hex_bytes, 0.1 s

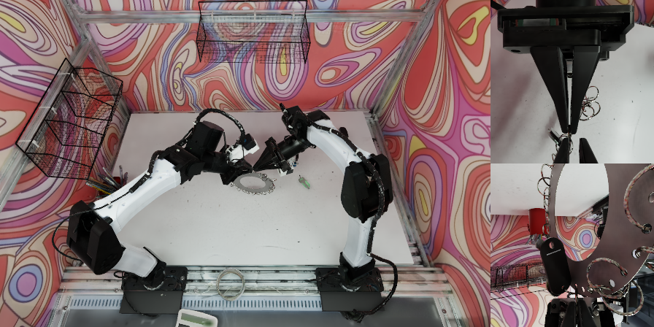R 23 710 467, -84 43 -32, 33 -6 -94, 2. L -6 693 453, 75 62 23, 32 -3 -95, 8. Camera 937, -2 83 56, 100 2 0

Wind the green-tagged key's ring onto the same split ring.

8067FE80480080E804FFF8008008007FD7FC7F7EC3
